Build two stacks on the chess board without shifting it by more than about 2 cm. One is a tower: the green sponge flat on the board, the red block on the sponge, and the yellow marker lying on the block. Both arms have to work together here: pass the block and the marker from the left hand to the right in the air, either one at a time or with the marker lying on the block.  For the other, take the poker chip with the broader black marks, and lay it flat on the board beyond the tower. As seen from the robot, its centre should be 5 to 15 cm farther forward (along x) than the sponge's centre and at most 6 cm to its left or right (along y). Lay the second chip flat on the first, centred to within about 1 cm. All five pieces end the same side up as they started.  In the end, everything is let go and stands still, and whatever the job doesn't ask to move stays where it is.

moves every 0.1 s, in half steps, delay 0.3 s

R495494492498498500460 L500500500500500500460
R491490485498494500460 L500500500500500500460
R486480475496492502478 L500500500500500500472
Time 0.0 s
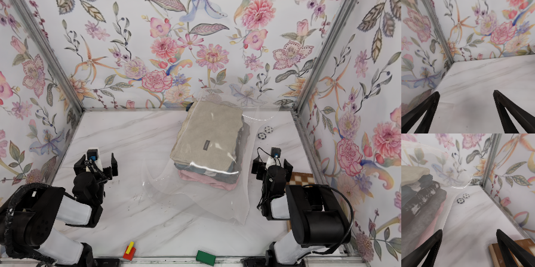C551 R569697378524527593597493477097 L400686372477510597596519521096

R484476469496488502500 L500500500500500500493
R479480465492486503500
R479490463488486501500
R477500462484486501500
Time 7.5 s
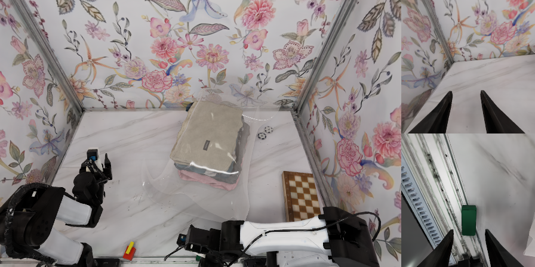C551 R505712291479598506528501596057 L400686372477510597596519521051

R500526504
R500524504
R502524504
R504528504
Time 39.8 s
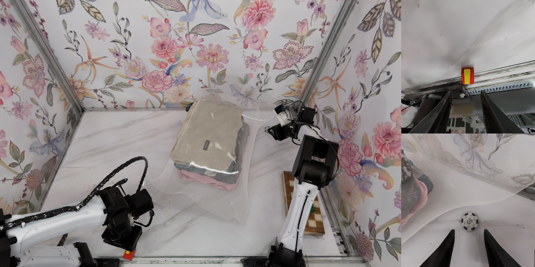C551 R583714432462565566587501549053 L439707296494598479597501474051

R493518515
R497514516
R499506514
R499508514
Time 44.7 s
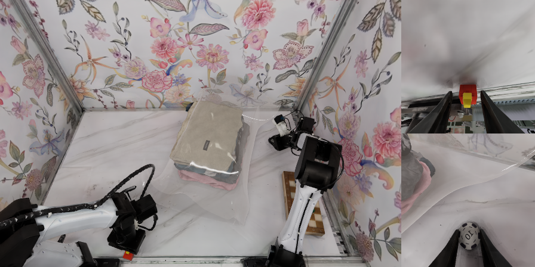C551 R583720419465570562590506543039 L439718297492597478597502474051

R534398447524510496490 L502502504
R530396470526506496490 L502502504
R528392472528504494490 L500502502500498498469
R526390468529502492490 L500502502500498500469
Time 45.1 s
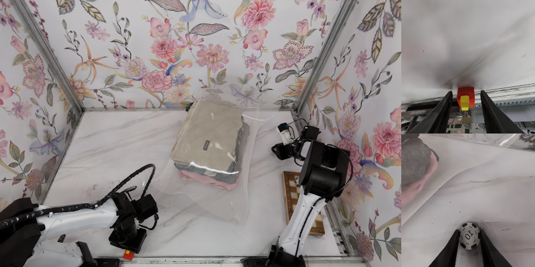C551 R584720405469573561592508537039 L440719298494598479597501475051

R523394458528500494490 L500500500500500500483
R527394454529502492490 L500500500500500500493
R526398452528502494490 L500500500500500500493
R520406450528502494490 L500500500500500500493
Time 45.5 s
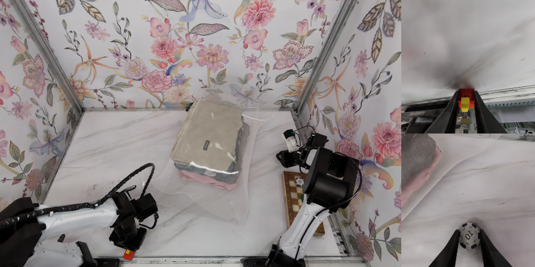C551 R587717394472573562594509532039 L440719298494598479597501476027

R520412450528506496490
R520418446528510496490
R519420460528508494490
R524422466529516492490
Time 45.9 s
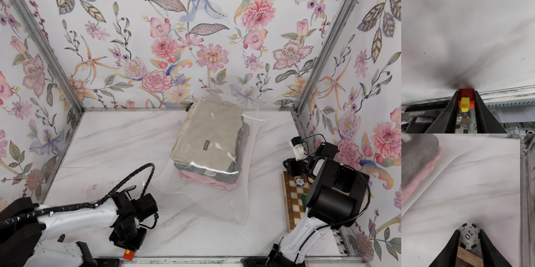C551 R591713382477573564596507527039 L440719298494598479597501476027

R530426470529522492490
R527432480529520492490
R533436487527522490490
R534438493527520488490
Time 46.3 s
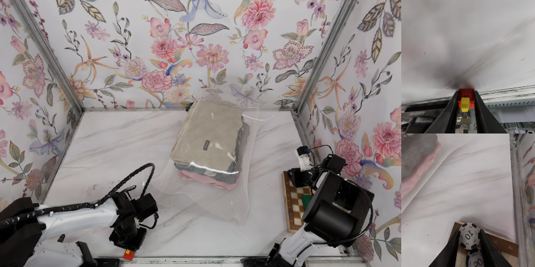C551 R592712369482573566598507519039 L440719298494598479597501476027

R533442491527522488490
R533444491525520490490
R530444502523514490490
R527450506521510490490
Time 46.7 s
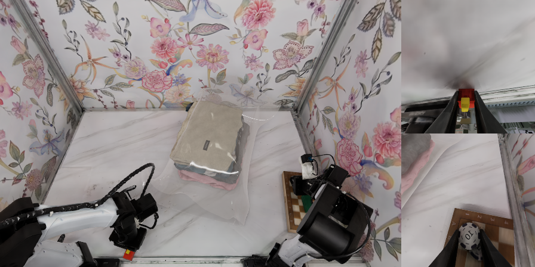C551 R594712362490572569599506508039 L440719298494598479597501476027

R521454508521506490490
R519458507519506491490
R518462505517504493490
R516464501517504493490
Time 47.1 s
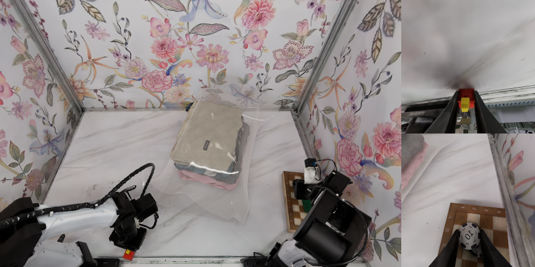C551 R596712359495570571600505502039 L440719298494598479597501476027

R514468499516504495490
R512468501514502495490
R510468503512502495490
R508468505512502495490
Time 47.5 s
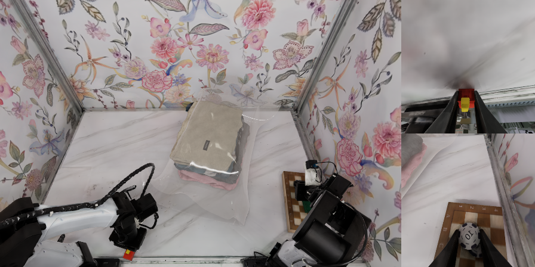C551 R597712358497568573600503500039 L440719298494598479597501476027

R508468505510502495490
R508468505510502495490
R508468505510502495490
R508468505510500495490
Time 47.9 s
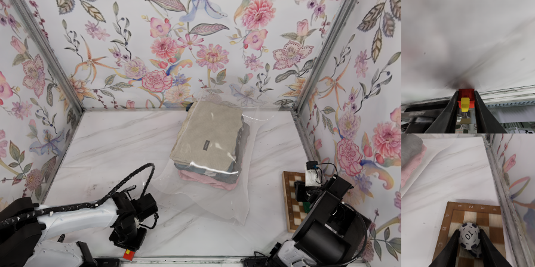C551 R597712358498567574600503500039 L440719298494598479597501476027

R509470509510500495490
R507474512510498497490
R503480512508498497490
R503484512508498499490
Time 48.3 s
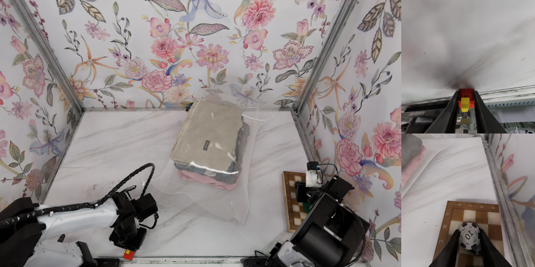C551 R597711357499567574600502499039 L440719298494598479597501476027

R503484512508498497490
R503486512506498498490
R505488510
R505490508
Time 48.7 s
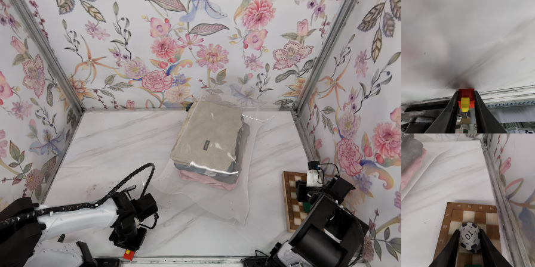C551 R597710357500566575600502499039 L440719298494598479597501476027

R504492506
R502496504
hold
hold
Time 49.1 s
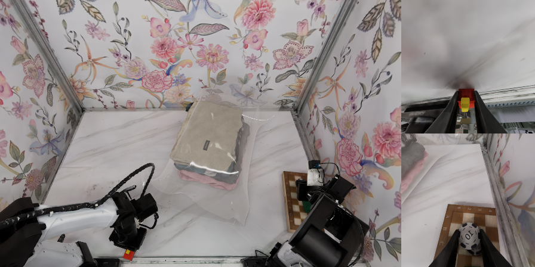C551 R598709358500565576600502499039 L440719298494598479597501476027

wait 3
R499490490
R500480480
R498478468
R495486462
